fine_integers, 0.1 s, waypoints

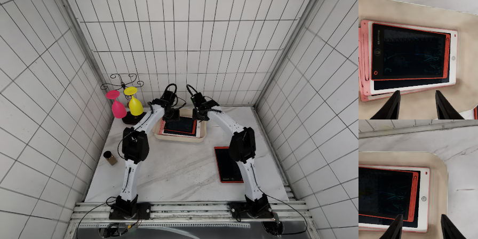R 514 -80 144, 50 -2 -86, -8 -100 -3, 50. L 498 80 144, 35 -30 -89, -12 -96 27, 45. Camera -119 51 892, 63 0 -77, -1 -100 -1
51386,-7990,14381,-30243,1402,-8196,5018,49796,7951,14422,27981,-928,5259,4524

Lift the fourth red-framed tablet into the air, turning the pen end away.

51765,-5552,11914,-30582,1622,-7920,4976,52878,11742,13776,29325,-1202,6255,4518
